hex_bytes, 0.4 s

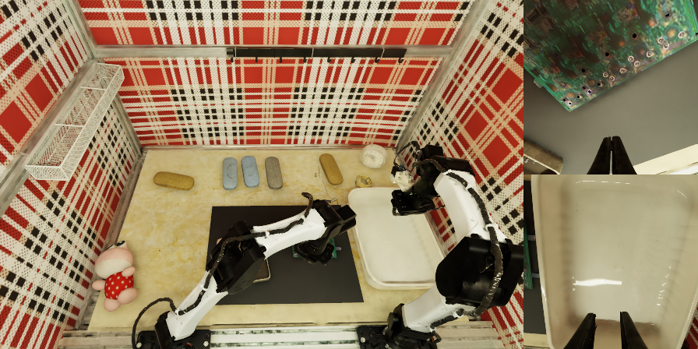R 431 720 452, -2 99 16, 99 0 11, 20. L 160 832 347, -2 100 -1, 83 1 -56, 3. Camera 895, 1 77 64, 100 -1 0

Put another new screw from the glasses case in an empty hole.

800800800800800800C887FF83893D7E57CC6D4FFF
